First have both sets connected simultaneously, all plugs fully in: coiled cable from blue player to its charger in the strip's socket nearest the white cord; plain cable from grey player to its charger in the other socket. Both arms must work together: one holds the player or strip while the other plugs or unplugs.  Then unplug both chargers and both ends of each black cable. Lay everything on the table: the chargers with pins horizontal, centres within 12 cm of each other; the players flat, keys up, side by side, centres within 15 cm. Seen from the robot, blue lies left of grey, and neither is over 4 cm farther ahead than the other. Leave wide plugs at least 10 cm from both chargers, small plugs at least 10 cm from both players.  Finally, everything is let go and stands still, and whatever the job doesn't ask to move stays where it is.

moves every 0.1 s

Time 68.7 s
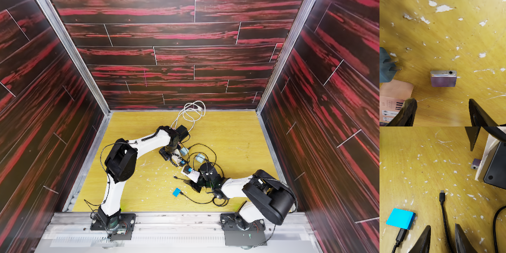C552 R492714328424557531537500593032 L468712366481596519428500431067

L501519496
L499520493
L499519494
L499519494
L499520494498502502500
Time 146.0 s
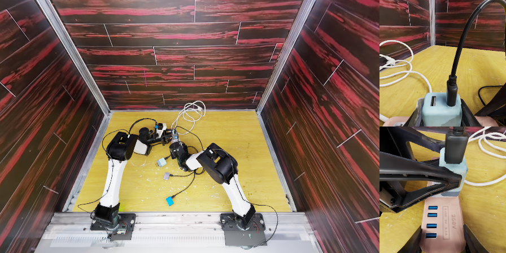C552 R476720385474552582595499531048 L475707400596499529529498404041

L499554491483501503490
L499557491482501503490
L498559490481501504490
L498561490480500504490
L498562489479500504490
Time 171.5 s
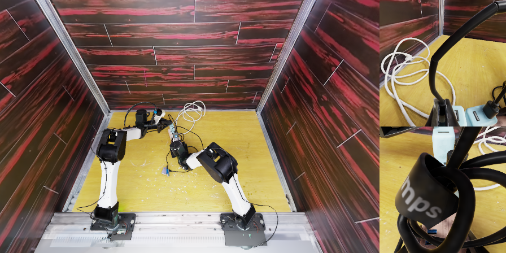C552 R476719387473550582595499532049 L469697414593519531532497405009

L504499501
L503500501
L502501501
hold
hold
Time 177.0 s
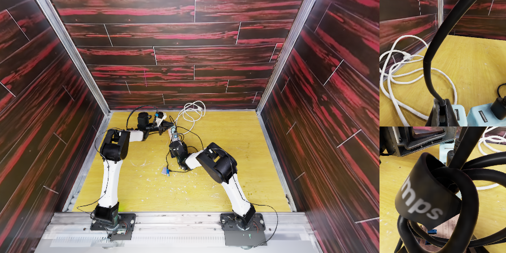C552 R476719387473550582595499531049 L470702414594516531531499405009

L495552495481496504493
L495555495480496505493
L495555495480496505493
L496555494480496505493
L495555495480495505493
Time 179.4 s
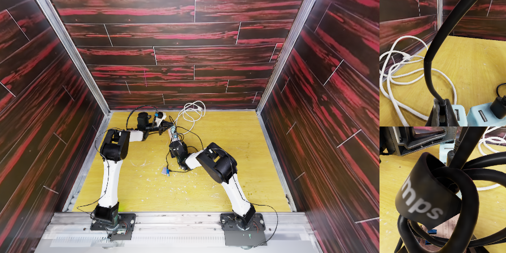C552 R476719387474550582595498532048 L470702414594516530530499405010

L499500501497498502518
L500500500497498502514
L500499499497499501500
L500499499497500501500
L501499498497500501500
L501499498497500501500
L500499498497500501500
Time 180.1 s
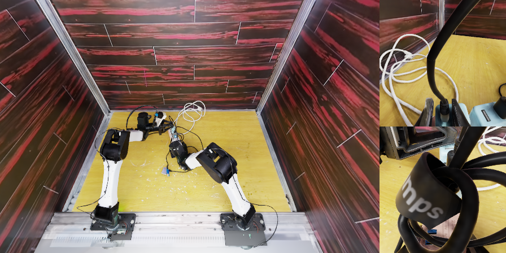C552 R476719387474550582595498532048 L470702415593517532532499405025

hold
hold
hold
hold
L501498500
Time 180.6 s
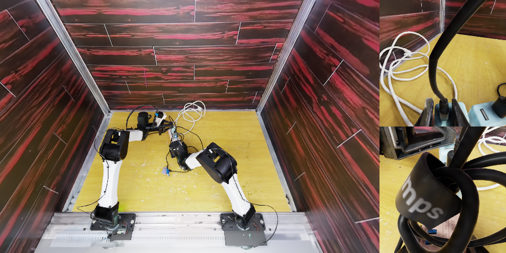C552 R476719387473550582595498532048 L469702414593519531532497405025

L501498500
L501498500
L501498500
L501498500
R501503499 L501496500
R502506498499500499490 L502493500
R502506498 L502493500
R503509497498500498490 L502493500
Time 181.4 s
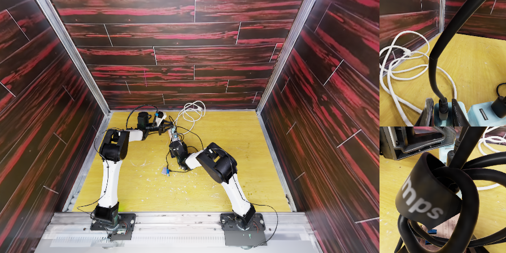C552 R476719387473550582595499531048 L470703414593519531532496406025

R503512496497499498490 L501493500
R503512496497499498490 L501493500
R504512496497500497490 L501493501
R504512496497500497490 L501493501
R504512496497500497490 L501493501
R504512496498500497490 L500493501
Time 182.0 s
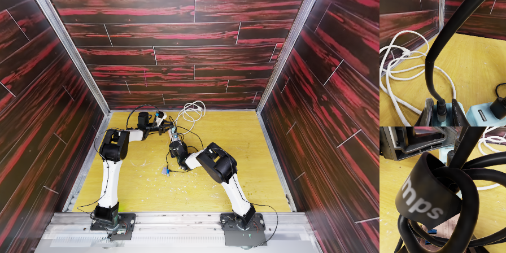C552 R475719387473550582595499531048 L470702414593519531532495405025

R504512496498500497490 L500494501
R504512496498500497490 L499495502
R503511496498499498490 L499496502
R503511496497499498490 L499497501
R503511496498500498490 L499498501
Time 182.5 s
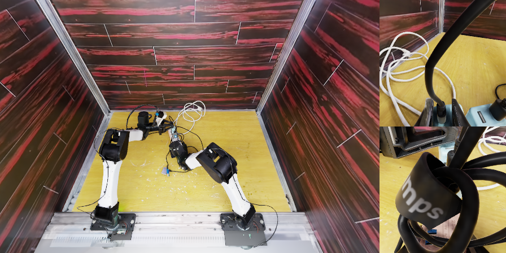C552 R475719387473550582595499531048 L470702414593519531532496405025

R503511496497500497490 L499498501
R503511497497500497490 L499498501
R503511497497500497490
R503509497498500498490
R503509497498500498490
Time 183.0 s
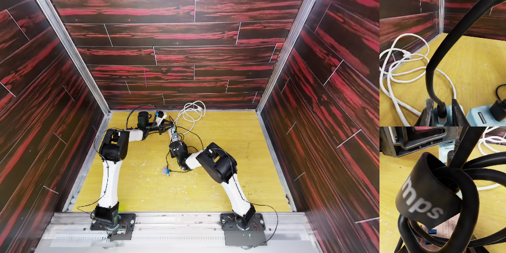C552 R476719387473550582595499531048 L470701414593518531532497405025

R503509497498500498490
R503509497498500498490
R503510497498500497490
R503510497497500497490
R503510497497500497490
R503509497498500498490
R503509497497500497490
R503509497497500497490
R503509497497500497490 L490498497
R503509497497500497490 L479496493
R503509497497500498490 L478497485
R503509497498500498490 L477499481499499500500
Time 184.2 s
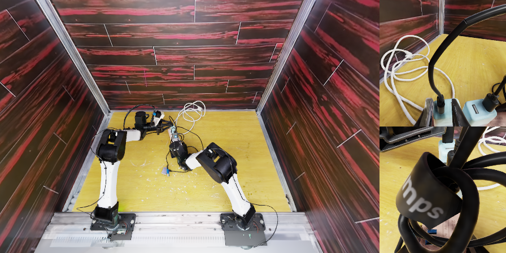C552 R476719387473550583595499531048 L466699412593518532533497406025

R503509497498500498490 L490503473
R503509497498500498490 L503505466500499500500
R503509497498500498490 L510505463501498500500
R503509497497500498490 L513503467501497500500
R503509497497500498490 L513500477
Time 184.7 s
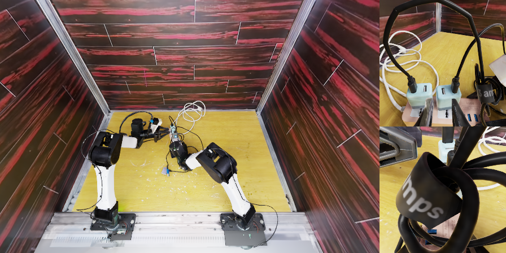C552 R476719387473550583595499531048 L466699398592519534535497406025

R503509497498500498490 L513500489
R503509497497500498490 L512503495501497499500
R503509497497500498490 L514507499
R503509497497500498490 L515509500
R503509497497500498490 L513510503
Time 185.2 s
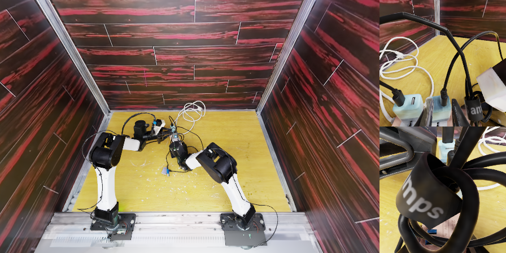C552 R476719387473550583595499531048 L471697396592517536536500407025

R503509497497500498490 L509511504497499500500
R503509497498500498490 L507512505497499501500
R503509497497500498490 L509513506497499501500
R503509497497500498490 L511516505496499501500
R503509497497500498490 L512519505495499501500
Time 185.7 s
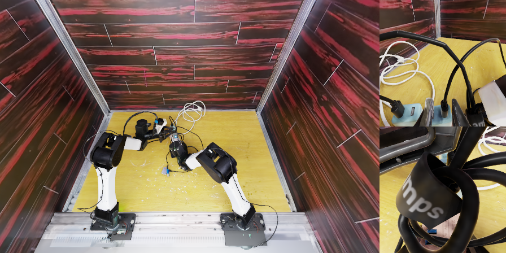C552 R476719387473550583595499531048 L473695398592516537537502407025

R503509497498500498490 L509521504494499501500
R503509497497500498490 L506523504494499501500
R503509497497500498490 L503524503493499501500
R503509497497500498490 L503524502494500501500
R503509497497500498490 L503523502494500501500
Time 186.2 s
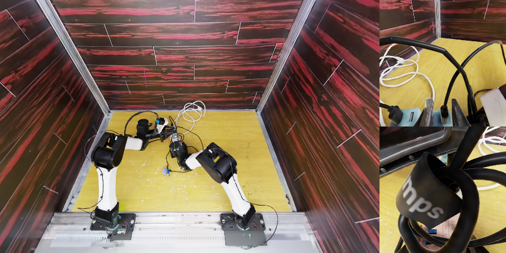C552 R476719387473550583595499531048 L474695398592516537537502407025

R503509497497500498490 L503523502494500501475
R503509497497500498490 L503520500494500501475
R503509497497500498490 L502513499496500501492
R503509497497500498490 L501512501496498501495
R503509497497500498490 L500512501496498501495
R503509497497500498490 L500512501496498501495
R503509497497500498490 L500512501496498501495
R502509497497500498490 L501512500496499501495
R503509497497500497490 L500512500496498501495
R503509497497500497490 L500512501496498501495
R503509497497500498490 L500512501496498501495
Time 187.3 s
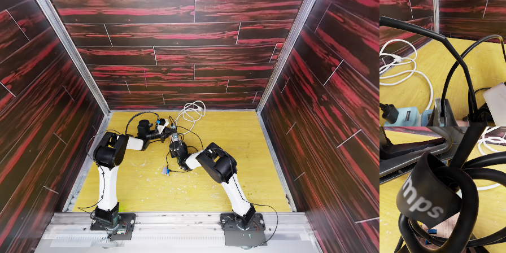C552 R476719387473549583595499531048 L475697398592516535536500407006

R502509497497500498490 L500512501496498501495
R503509497497499498490 L500512500496499501495
R503509497497500497490 L500512500496499501495
R502509497497499497490 L500512500496498501495
R503509497497500498490 L500512500496498501495
R503509497497500497490 L500512500496499501495
R503509497497499497490 L500512500496499501495
R503509497497499498490 L500512500496499501495
R503509497497499498490 L500517500494498502495
R503509497497499497490 L499522499493498503495
R503509497497499497490 L499527499491497503495
R502509497497499498490 L498532498489497504495
R502509497497499498490 L497537497488497504495
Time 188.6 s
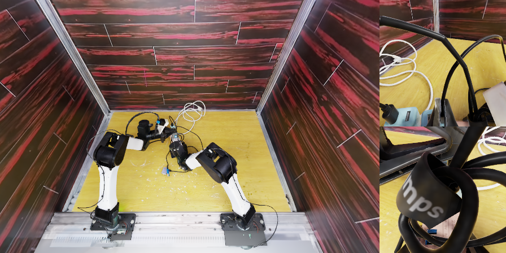C552 R476719387473549583595499531048 L475698398592515535536501407006

R502509497497499497490 L497542497486497505495
R502509497497499497490 L496546496484496505495
R502509497497499497490 L496550496483495506495
R502509497497499497490 L496550496483495506495
R502509497497499497490 L495554495482495507495
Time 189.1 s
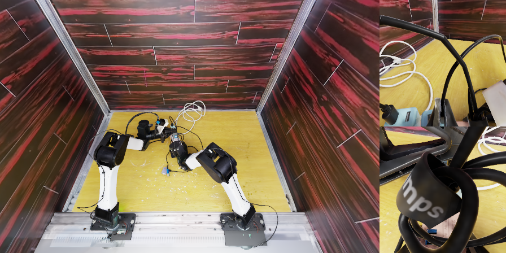C552 R476719387473549583595499531048 L475698398593514534535501406006

R502509497497499497490 L495557495480495507495
R503509497497499497490 L495559495479494508495
R502509497497499497490 L495562494478494508495
R502509497497499497490 L494565494477493509495
R502509497497499497490 L494568493476493509495
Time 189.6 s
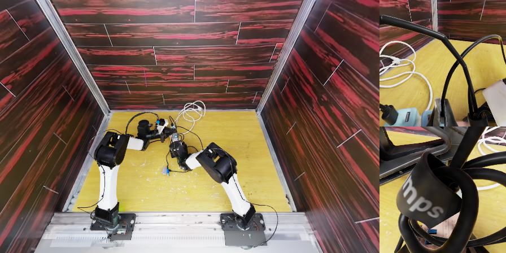C552 R476719387473549583595499531048 L475698398593514534534501406006

R502509497497499497490 L493569493476493509495
R502509497497499497490 L494569493476493509495
R502509497497499497490 L494569493476493510495
R502509497497499497490 L493569493476492510495
R502509497497499497490 L493569493476492510495
R502509497497499497490 L493569493476492510495
R502509497497499497490 L493569493476492510495
R502509497497499497490 L493569493476492510495
R502509497497499497490 L493569493476492510495
R502509497497499497490 L493569493476492510495
R502509497497499497490 L493569493476492510495
R502509496497499497490 L493569493476492510495
R502509497497499497490 L493569493476492510495
R502509497497499497490 L493569493476492510495
R502509497497499497490 L500500500500500500495
R502509497497499497490
R502509497497499497490 L500503500
R502509497497499497490 L500504500
R502509497497499497490 L498519498492498503495
R502509497497499497490 L497535495487496505495
R502509497497499497490 L497536495486496506495
R502509497497499497490 L495550492481495507495
R502509497497499497490 L493563488477494509495
R502509496497499497490 L493564488477494509495
R502509497497499497490 L492574485473494510495
R502509497497499497490 L492574485473494510495
R502509497497499497490 L492574485473494510495
R502509497497499497490 L492574485474494510495
R502509497497499497490 L492574485474494510495
R502509497497499497490 L492574485473494510495
R502509496497499497490 L492573485473494510495
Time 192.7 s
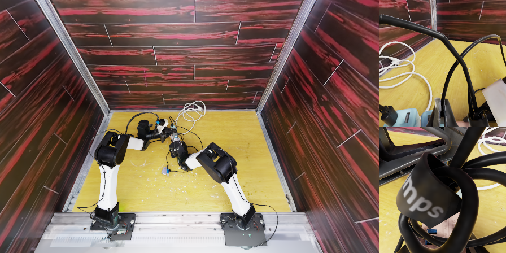C552 R476719387473549583595499531048 L475698398594513533533501406006

R502509497497499497490 L492574485473494510495
R502509497497499497490 L492574485473494510495
R502509497497499497490 L492574485473494510495
R502509497497499497490 L492573485473494510495
R502509497497499497490 L492574485473494510495
R502509497497499497490 L492573485473494510495
R502509497497499497490 L492573485473494510495
R502509496497499497490 L500500500500500500495
R502509497497499497490
R502509497497499497490 L500503500
R502509497497499497490 L500504500
R502509497497499498490 L500504500496498502518
R502509497497499498490 L500504500494496504518
R502509497497499497490 L490504496494496504514
R502509497497499497490 L479499490497497503500
R502509497497499498490 L472492491
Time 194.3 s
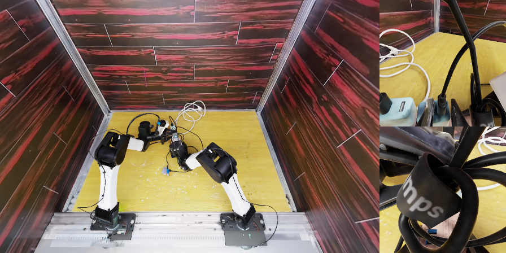C552 R476719387473549583595499531048 L474702397592519535536494407023

R502509497497499498490 L469487494503499501500
R502509497497499498490 L472486509504500500500
R502509497497499498490 L477486518505500500500
R502509497497499498490 L483484527505501500500
R502509497497499498490 L485489530505501500500
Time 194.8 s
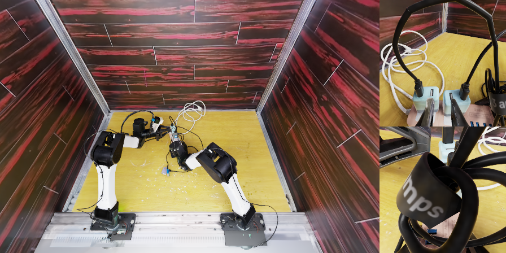C552 R476719387473549583595499531048 L466700405590519539541496409023

R502509497497499498490 L488498519
R502509497497500498490 L492503513
R502509497497499498490 L497501512
R502509497497499498490 L504497512502503500500
R502509497497499498490 L507495508503502500500
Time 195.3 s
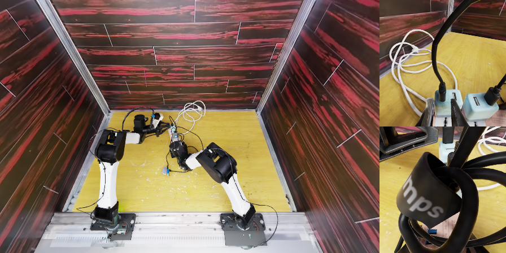C552 R476719387473549583595499531048 L465702412590519540541496409023

R502509497497499498490 L508495503502502500500
R502509496497499498490 L505495501
R502509497497499498490 L507495502
R502509497497500498490 L507495502
R502509497497499498490 L507495503
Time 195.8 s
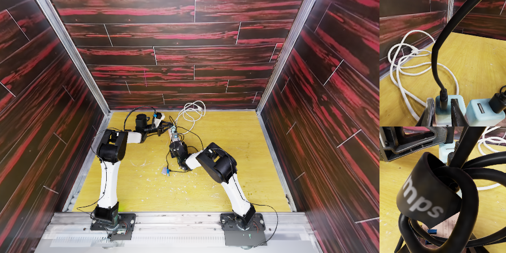C552 R476719387473549583595499531048 L467702414590519540541496409023

R502509497497499498490 L508496503
R502509497497499498490 L508495503
R502509497497500498490 L505495502
R502509497497500498490 L502495501
R502509497497499498490 L499494501
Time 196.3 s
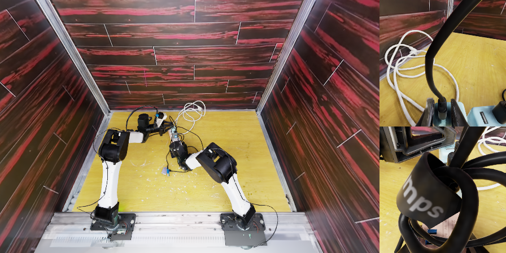C552 R476719387473549583595499531048 L470702414590519539541497409023

R502509497497499498490 L499494501
R502509497497499498490 L499494500
R502509497497500498490 L499495500
R502509497497500498490 L499496499
R502509497497499498490 L499496499
R502509497497500498490 L499496499
R502509496497500498490 L500496499
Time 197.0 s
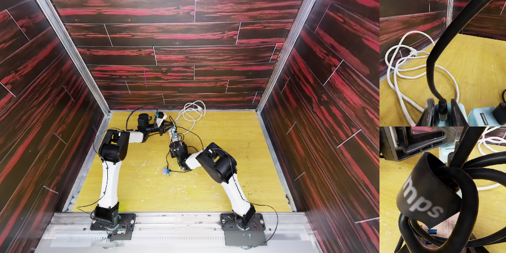C552 R476719387473549583595499531048 L470702414590519539540497409023

R502509497497499498490 L500496499
R502509497497500498490 L500497500
R502509497497500498490 L500497500
R502509497497500498490 L500497500
R502509497497499498490 L500497500
R502509497497500498490 L500497500
R502509497497500498490 L500497500
R502509497497499498490 L500497500
R502509497497500498490 L500497500
R502509497497500498490 L500497500
R502509497497499498490 L500498500
R503512496497499497490 L500499500
R504514495496499497490 L500500500
R504514495496499497490 L500500501501500500478
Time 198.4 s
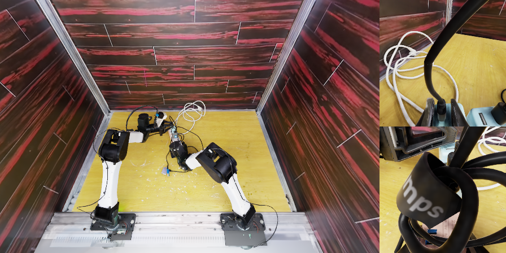C552 R476719387473549583595499531048 L470702414590519539540497408016

R504514495496499497490 L500499501501500500478
R504514495496499497490 L500500500501500500492
R503514495496499497490 L500500500501500500493
R503514495496499497490 L500500500501500500493
R504514495496499497490
R504514495496499497490
R504514495496499497490
R503514495496499497490
R503514495496499497490
R504514495496499497490
R504514495496499497490
R504514495496499497490
R504514495496499497490
R504514495496499497490
R504514495496499497490
R503514495496499497490
R504514495496499497490
R504514495496499497490 L500495501501500499493
R504514495496499497490 L501489501502501499493
R504514495496499497490 L501483502503501499493
R504514495496499497490 L502478503504501499493
R504514495496499497490 L502472503504501499493
R504514495496499497490 L501465503504501499493
R504514495496499497490 L501459502502500499493
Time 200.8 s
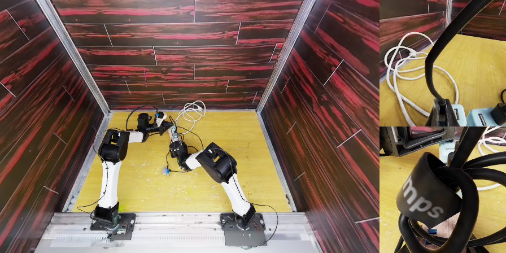C552 R476719387473549583595499531048 L470701414590519539540497408009

R503514495496499497490 L501453502
R504514495496499496490 L501447501502501499493
R505514495495500496490 L501440500503501499493
R506514495495500496490 L502441500505502498493
R507514496495500496490 L503442500507503496493
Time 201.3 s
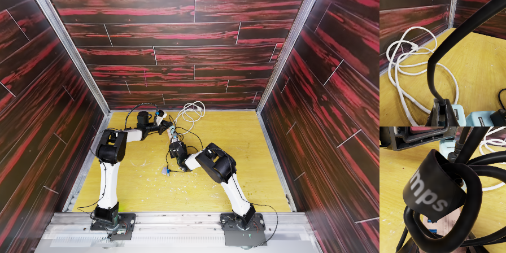C552 R474719386472548583594499533048 L469701414588526540543492410009

R508514496495501496490 L504442501509504495493
R508514496495501496490 L505442501509504495493
R507514496495501496490 L505442501509504495493
R508514497495501496490 L505442500509504495493
R508514496495501496490 L504443501510504494493
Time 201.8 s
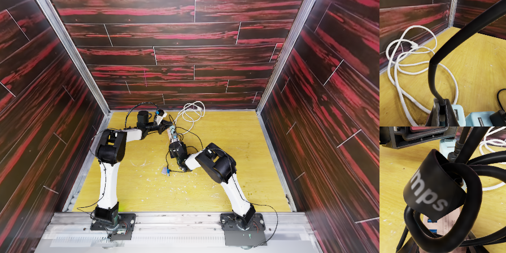C552 R474719386471548583594500533048 L469700414588527540544490411009

R508514496495501496490 L504445500511504494493
R509516495494501495490 L505450500511504495493
R509514497495501495490 L503474499506502497493
R509514497495501495490 L498531502494498502493
R508514496495501495490 L496576507482495505493
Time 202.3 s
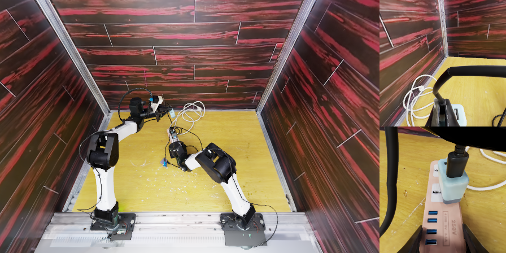C552 R474719386471548583594500533048 L471665413593507536536512407009

R508514496495501495490 L496583508479495506493
R508514496495501496490 L497571508482495505493
R509514496495501496490 L497548507488496504493
R509514496495501496490 L498524504495497503493
R508514496495501496490 L499507502
